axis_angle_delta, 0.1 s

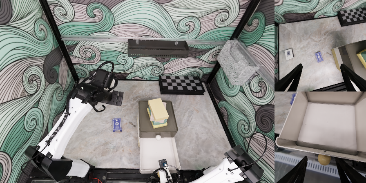R -5 -63 109, 61 17 -77, 22 -97 -4, 68. L 311 181 305, 58 -16 -80, -20 -98 4, 91. Camera -144 60 877, 66 -1 -75, 2 -100 2

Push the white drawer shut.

right position: 4.1 0.7 0.6; rotation: 0.14 -0.96 0.23 11.3; gripper: 6.8
left position: 0.0 0.0 0.0; gripper: 9.2
